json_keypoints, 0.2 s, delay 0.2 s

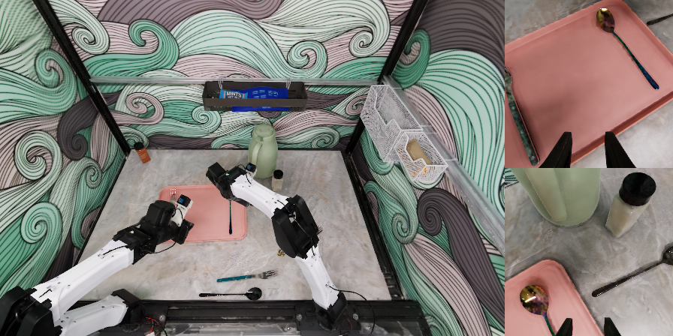R 404 -42 99, 46 -28 -84, -52 -85 0, 32. L 275 167 106, 60 -30 -75, -46 -89 -1, 33. Camera -116 -58 877, 65 -1 -76, -1 -100 1
{"right": {"points": [347.9, -8.8, 199.5, 417.3, -19.7, 98.7, 390.1, -64.5, 98.4]}, "left": {"points": [203.1, 202.9, 195.8, 262.6, 143.9, 105.9, 286.6, 190.7, 106.5]}}

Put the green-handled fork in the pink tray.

{"right": {"points": [363.9, -34.8, 192.2, 419.3, -56.8, 84.7, 380.4, -93.4, 85.4]}, "left": {"points": [170.9, 171.8, 183.1, 206.7, 103.5, 87.5, 242.5, 142.8, 87.6]}}
